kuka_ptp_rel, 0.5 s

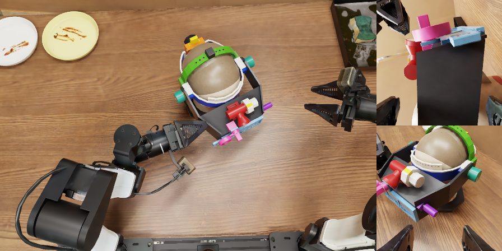R joints -28 95 75 -80 -69 -100, 317 -238 230, 39 84 -37, 91 -42 0, 42. L joints -18 99 20 74 53 108, 285 17 151, 33 -94 -3, 22 11 -97, 75. Camera 36 34 888, 33 1 -94, -3 -100 -3

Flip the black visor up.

R: GRIP(42.1)
L: PTP_REL {A1 0.01, A2 0.25, A3 0.09, A4 0.20, A5 -0.04, A6 0.01}
L: GRIP(75.4)
